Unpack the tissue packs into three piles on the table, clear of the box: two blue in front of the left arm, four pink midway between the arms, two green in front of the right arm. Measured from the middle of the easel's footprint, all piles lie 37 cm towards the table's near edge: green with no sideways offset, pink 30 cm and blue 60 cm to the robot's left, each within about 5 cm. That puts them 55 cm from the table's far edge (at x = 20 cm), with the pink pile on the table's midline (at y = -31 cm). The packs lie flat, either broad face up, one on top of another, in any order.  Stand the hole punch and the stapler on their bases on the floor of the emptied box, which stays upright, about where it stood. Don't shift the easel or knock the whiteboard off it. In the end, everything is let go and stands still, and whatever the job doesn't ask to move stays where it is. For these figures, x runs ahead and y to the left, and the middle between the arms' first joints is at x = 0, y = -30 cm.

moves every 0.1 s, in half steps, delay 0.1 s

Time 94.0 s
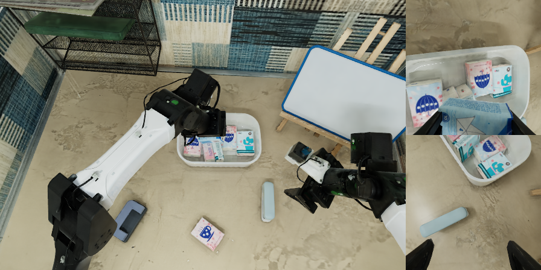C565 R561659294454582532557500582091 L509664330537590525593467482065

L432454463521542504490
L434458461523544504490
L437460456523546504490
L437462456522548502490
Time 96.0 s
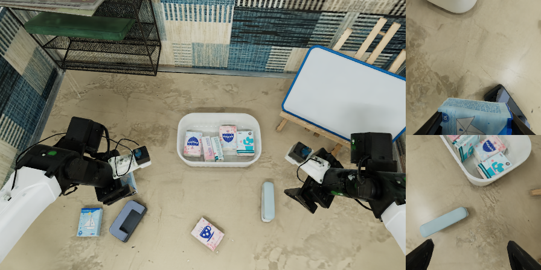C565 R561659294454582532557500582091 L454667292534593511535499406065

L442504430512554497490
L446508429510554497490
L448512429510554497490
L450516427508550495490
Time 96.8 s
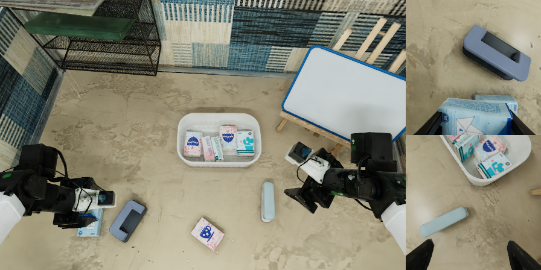C565 R561659294454582532557500582091 L435673279533594506498507400065

L483512454501510490490
L490508461501508490490
L503508470501508490490
L510508479503506490490
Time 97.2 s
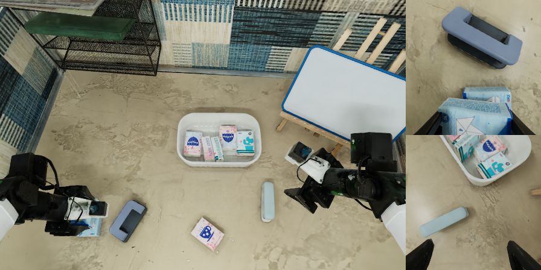C565 R561659294454582532557500582091 L430676274533594504496506400065

L514510482503504490490
L512510485503502490490
L513510489503502490490
L513512489501502490490
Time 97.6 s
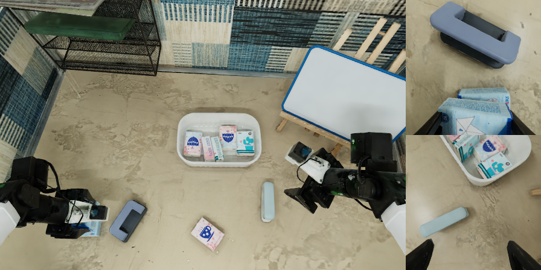C565 R561659294454582532557500582091 L430679274533594504494507400065

L513514489501502490490
L513510487499500490490
L512506485499500490490
L512502485499500490490
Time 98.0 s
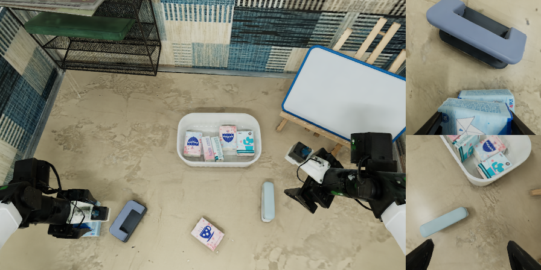C565 R561659294454582532557500582091 L430680274533594506494508401065

L514500484497500490490
L514500484497500490490
L514500482497500490490
L512500485497500490490
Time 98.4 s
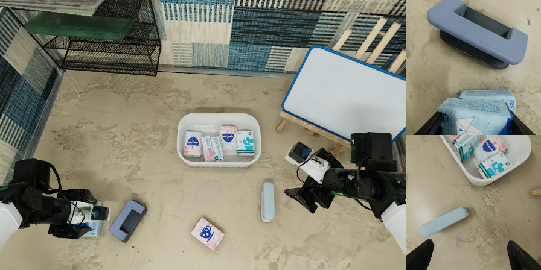C565 R561659294454582532557500582091 L431680274534594506494508401064

L509498487497500492490
L505496489
L503496492
L503496492
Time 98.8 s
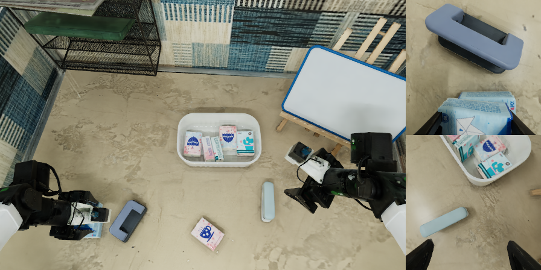C565 R561659294454582532557500582091 L432681273537593505494508400064

L501498494
hold
hold
hold
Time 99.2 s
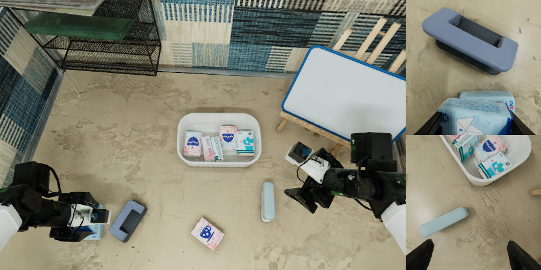C565 R561659294454582532557500582091 L432680272538592504494507400064

hold
hold
L498500502502500502528
L498500502500500502528
L498500502500500502524
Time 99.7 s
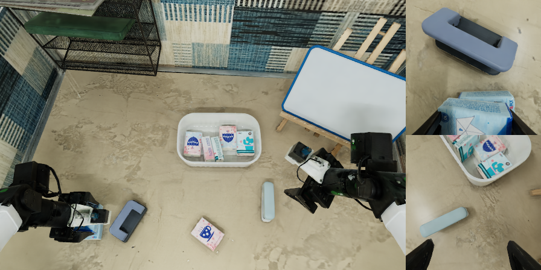C565 R561659294454582532557500582091 L432680272538592504494507400090

hold
hold
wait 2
R484504520502492496500 L496492502
R466506538503486492500 L496482502
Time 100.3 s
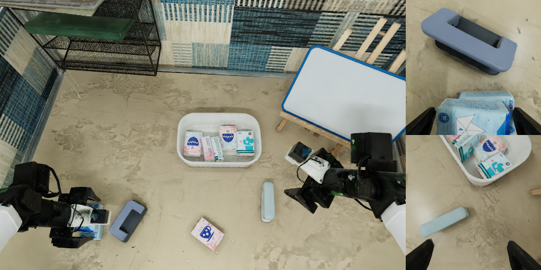C565 R561659294454583532557500582091 L432680272538592504494507400091

R452508555503480488500 L498466502
R444506562505476485500 L498452504
R446502562506476485500 L498436504
R452502557505476485500 L498426500
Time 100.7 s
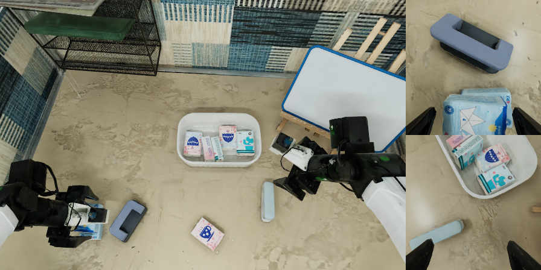C565 R552660304454584528548497588091 L432675273537593505494508400091

R453506551502476484500 L498446496
R453508547500476484500 L499470492
R452510543500476484495 L501490488
R454512539499476486495 L501496492
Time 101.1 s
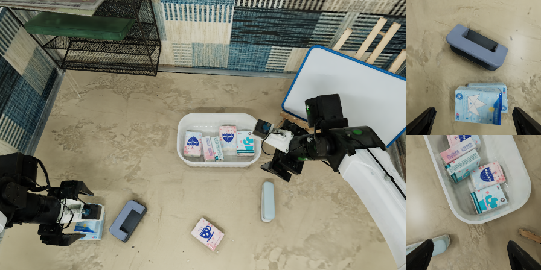C565 R544660314456586525537492593090 L432668272538593505494508400091

R458512537499476486500 L500496498
R459514534497476486500 L498496500
R461516530497478486500 L498496502
R461516526497478486500 L498496504
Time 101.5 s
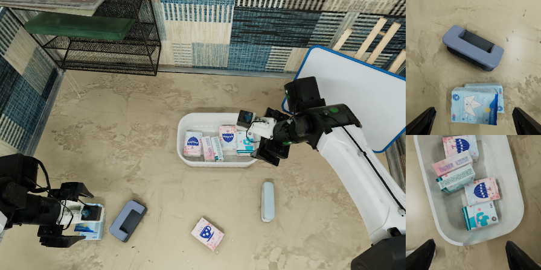C565 R538661321458588522527490596088 L432668272538593504494506400091

R462520522495478488500 L498496504
R464520520495480488500 L498496504
R477518508495486490500
R482520502493486491500
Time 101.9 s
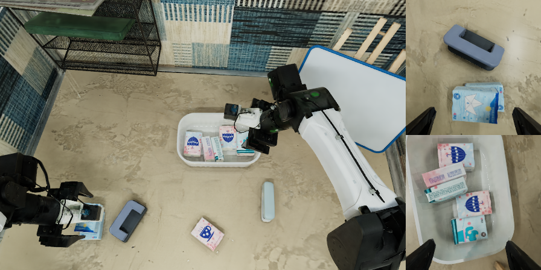C565 R532663328459590518517488598088 L432668272537593504494507400091

R482518500493486491500
R481518508495486492500
R484520498495490492500
R487524491493490493500
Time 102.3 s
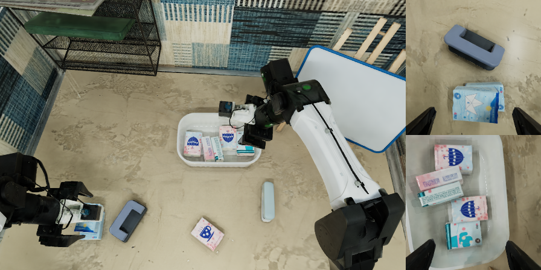C565 R530664331460590516513488598088 L432668272537593504494507400091

R489522493495492492500
R486522499497490494500
R486526499495490494500
R484526502495490494500
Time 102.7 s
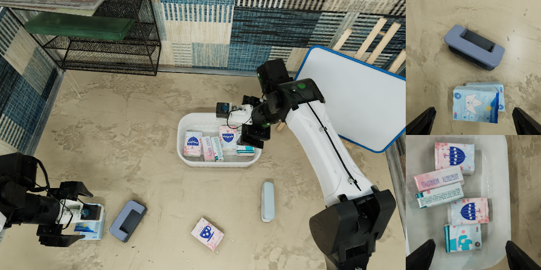C565 R529665331461591514510489599088 L432668272537593504494507400091

R486522499495492494500
R489518493495492494500
R493514487495494494500
R495510488498496496500
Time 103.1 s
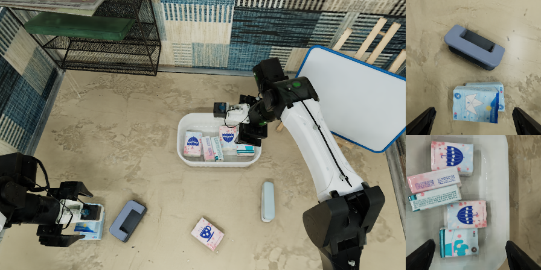C565 R528667332461591513508489599088 L432668272537593504494507400091

R495510490498496496500
R493510491498496496500
R493506493
R497506494
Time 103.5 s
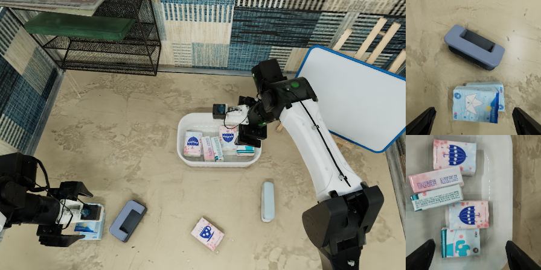C565 R527667332462592513506489599088 L432668272537593504494507400091

R500506496
R504506498
R502504498
R502504498
R502504500
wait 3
R498508498
R496512496
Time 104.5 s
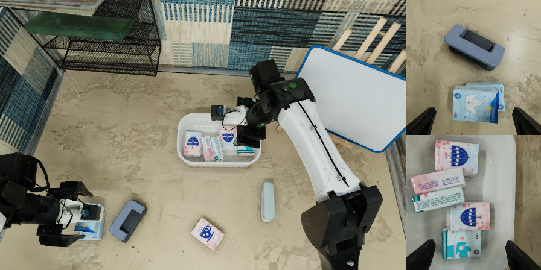C565 R527668331463592512506489599088 L432668272537593504494507400091

R492526497498502498500
R488526503
R483526512504500502500
R481530512
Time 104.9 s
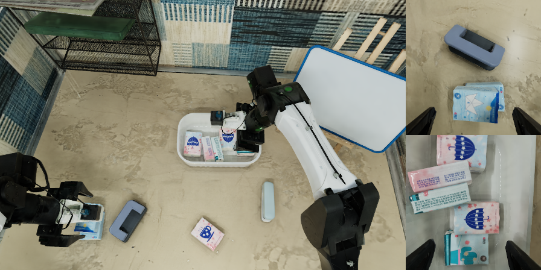C565 R526674329464593508505493600088 L432668272537593504494507400091

R481530514502502502500
R481540512
R485532508
R485530508
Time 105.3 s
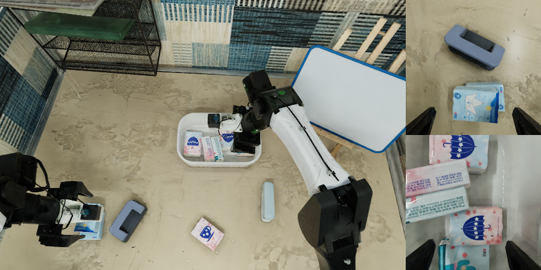C565 R525680330464593508504493600088 L432668272537593504494507400091

R487524507500502500500
R485522510
R487520507
R487512507
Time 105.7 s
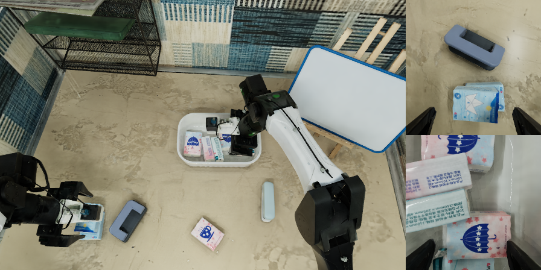C565 R524684330465593507504495600088 L432668272537593504494507400091

R486510505
R488510503
R490514499
R489512495
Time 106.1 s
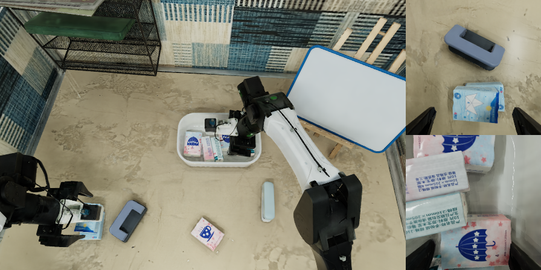C565 R523686331465593507504494600088 L432668272537593504494507400091

R489508495
R490496499
R490492499
R490492499
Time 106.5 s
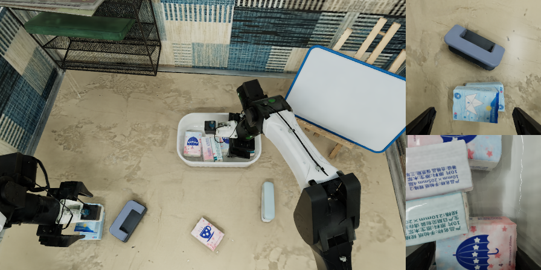C565 R523688330465593507504495600087 L432668272537593504494507400091

R490492499
R490492499
R490492499
R490492499
R490492499
R490494499
